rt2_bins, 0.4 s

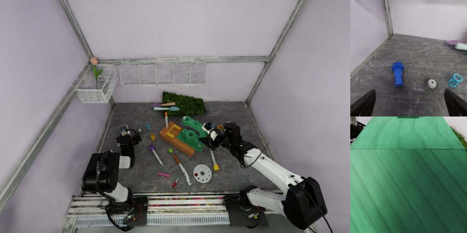R 301 -100 187, 51 70 -50, 81 -59 -1, 34. L 390 350 102, 92 25 -31, 27 -96 2, 91. Camera -113 59 888, 63 -1 -78, -2 -100 0

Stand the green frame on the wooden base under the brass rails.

0 129 130 121 127 129 128 255 128 128 128 128 128 128 0
